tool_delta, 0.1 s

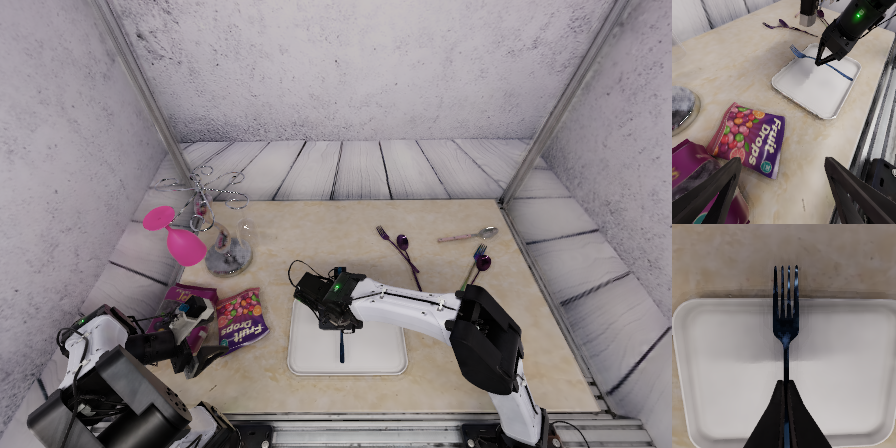R 10 739 323, 3 95 30, 100 -3 0, 5. L -278 661 252, 66 61 44, 60 -7 -80, 83. Camera 800, 0 75 66, 100 1 0

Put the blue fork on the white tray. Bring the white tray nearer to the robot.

R500495502502499499495 L505488486502505509501
